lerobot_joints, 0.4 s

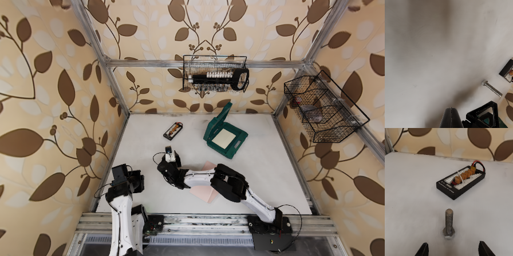R joints 68 141 96 17 53 22, 349 196 74, 94 19 -27, 20 -98 2, 49. L joints 22 38 26 -47 19 -79, 196 327 94, 59 -11 -80, 81 14 57, 0. Camera -125 61 893, 63 1 -77, 1 -100 0
{"right_j1.pos": 67.6, "right_j2.pos": 141.4, "right_j3.pos": 96.1, "right_j4.pos": 17.3, "right_j5.pos": 53.5, "right_j6.pos": 21.7, "right_grip.pos": 52, "left_j1.pos": 22.3, "left_j2.pos": 38.2, "left_j3.pos": 26.3, "left_j4.pos": -47.0, "left_j5.pos": 18.6, "left_j6.pos": -78.9, "left_grip.pos": 0}

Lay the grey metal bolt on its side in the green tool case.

{"right_j1.pos": 65.9, "right_j2.pos": 146.3, "right_j3.pos": 102.1, "right_j4.pos": 17.4, "right_j5.pos": 51.9, "right_j6.pos": 20.3, "right_grip.pos": 48, "left_j1.pos": 22.3, "left_j2.pos": 38.2, "left_j3.pos": 26.3, "left_j4.pos": -47.0, "left_j5.pos": 18.6, "left_j6.pos": -78.9, "left_grip.pos": 0}
